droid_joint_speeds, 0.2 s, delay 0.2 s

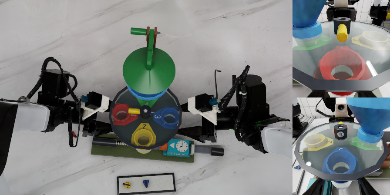R joints 14 92 32 19 -64 -38, 265 -80 96, 9 95 -31, 100 -9 0, 54. L joints -13 110 42 13 75 54, 279 73 67, -9 -97 -21, -100 9 0, 46. Camera -10 16 853, 41 -1 -91, -1 -100 1

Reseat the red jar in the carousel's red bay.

[0.00, 0.00, 0.00, 0.00, 0.00, 0.00, 0.40, 0.00, -0.01, -0.01, -0.01, 0.00, 0.01, 0.36]
